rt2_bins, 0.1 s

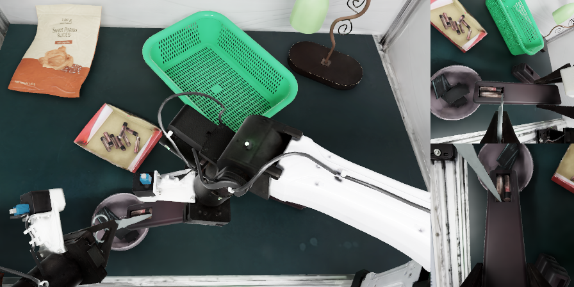R 164 15 170, -1 32 -95, 100 1 0, 47. L 117 150 194, 73 -42 -54, 1 -78 62, 4. Camera -7 6 728, 47 -5 -88, -1 -100 5

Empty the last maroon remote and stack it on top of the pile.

0 128 128 128 128 128 128 251 128 127 129 128 128 128 255
